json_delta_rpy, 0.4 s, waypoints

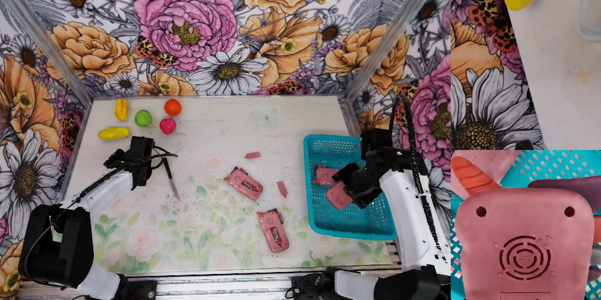R 252 -363 166, 8 -6 -99, -84 -54 -3, 67. L 390 371 110, 42 76 -50, -27 -42 -86, 0. Camera 31 6 843, 48 -2 -88, -3 -100 1

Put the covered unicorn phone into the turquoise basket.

{"right": {"position": {"x": 7.0, "y": -22.5, "z": -91.5}, "rotation": {"roll": -2.0, "pitch": 1.5, "yaw": -26.4}, "grip": 0.28}, "left": {"position": {"x": 0.1, "y": 0.0, "z": 0.0}, "rotation": {"roll": 0.0, "pitch": 0.1, "yaw": 0.0}}}
